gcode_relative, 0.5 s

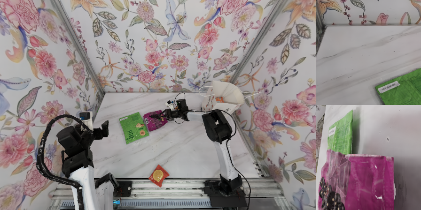R 452 32 45, 9 92 -38, 25 -39 -89, 51. L 267 375 259, 94 0 -34, 0 -100 0, 94. Camera -61 59 799, 64 0 -77, 0 -100 0

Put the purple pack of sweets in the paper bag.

T1 G91 G1 X0.4 Y0.8 Z0.3 A0.0 B0.2 C-0.1 S51.9
